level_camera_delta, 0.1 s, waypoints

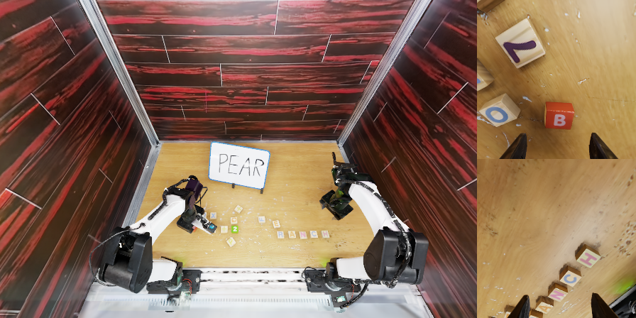R 377 775 339, 0 100 -1, 55 -1 -84, 51. L -195 833 313, -1 100 0, -45 0 -89, 52. Camera 891, 0 78 63, 100 0 0

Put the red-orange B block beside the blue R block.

R500500500501499500501 L495502501499507500500
